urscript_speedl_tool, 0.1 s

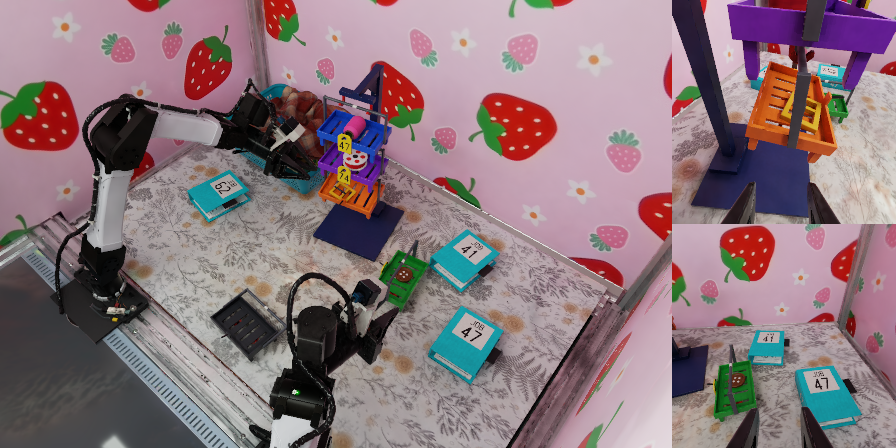R 81 797 492, 71 17 68, 69 0 -72, 29. L -73 861 905, 87 27 -42, -42 -7 -91, 35. Camera 1025, -1 76 65, 100 1 0

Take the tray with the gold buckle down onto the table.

speedl(in_tool([0.000, 0.000, 0.000, 0.00, 0.00, 0.00]), a=5) # right
rq_move(175) # right
speedl(in_tool([-0.007, 0.003, -0.003, 0.00, 0.00, 0.00]), a=5) # left
rq_move(161) # left
